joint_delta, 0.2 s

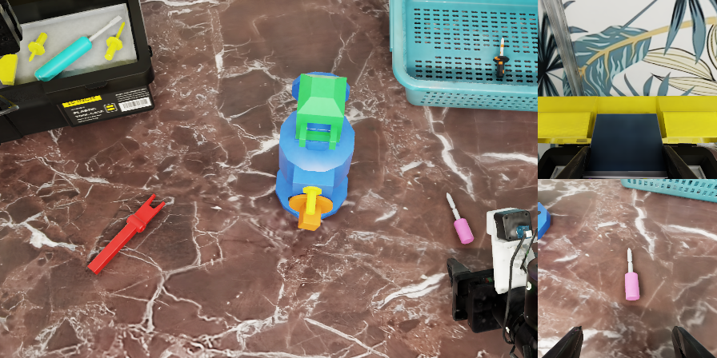R joints 9 45 7 -2 -1 -1, 246 -261 55, 75 14 -65, 18 -98 0, 75. L joints 0 91 60 26 -13 -1, 504 346 284, 97 24 -11, 24 -97 0, 60. Camera 7 -2 857, 41 1 -91, 0 -100 -1

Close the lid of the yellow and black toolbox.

R500500500500500500501 L486468381621481508494
